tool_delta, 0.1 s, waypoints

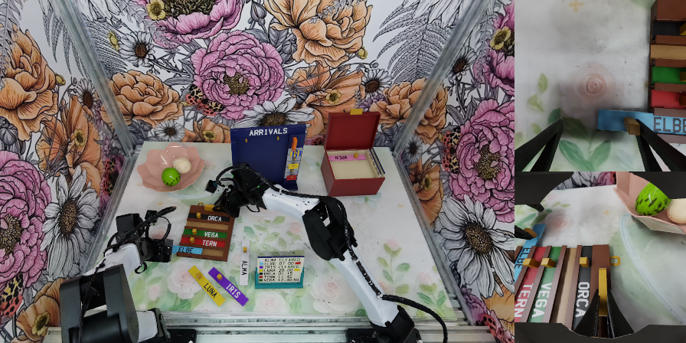R -129 853 557, -78 63 7, 10 1 100, 10. L -312 862 406, 0 88 48, 100 3 -6, 91. Camera 887, 1 76 65, 100 -2 0

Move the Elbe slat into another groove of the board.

R498502500498500501490 L503494500503499501460
